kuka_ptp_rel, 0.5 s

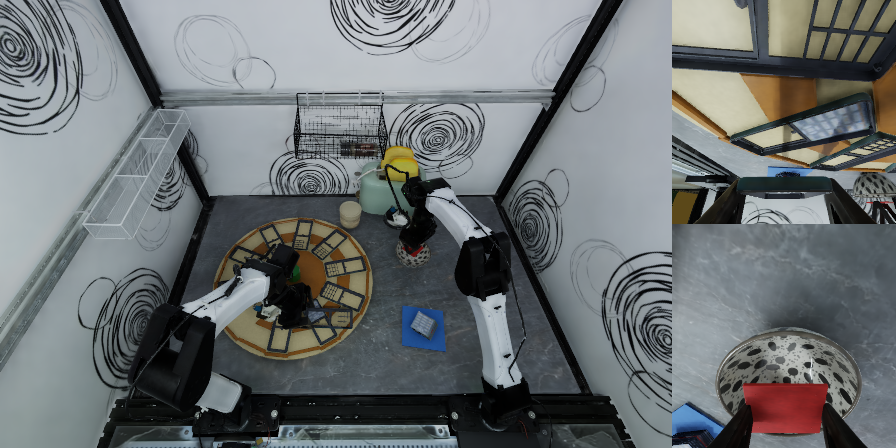R joints 16 140 131 -82 -1 -29, 453 -179 82, -1 0 -100, 69 -72 -1, 51. L joints -23 84 50 -47 26 -112, 221 140 85, -3 -46 -89, 100 -3 -2, 54. Camera -123 66 885, 64 0 -77, 0 -100 0

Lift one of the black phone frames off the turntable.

R: PTP_REL {A1 -0.01, A2 0.13, A3 0.09, A4 0.00, A5 0.00, A6 -0.01}
R: GRIP(45.5)
L: PTP_REL {A1 -3.42, A2 3.59, A3 3.57, A4 -0.77, A5 0.23, A6 1.42}
L: GRIP(42.8)
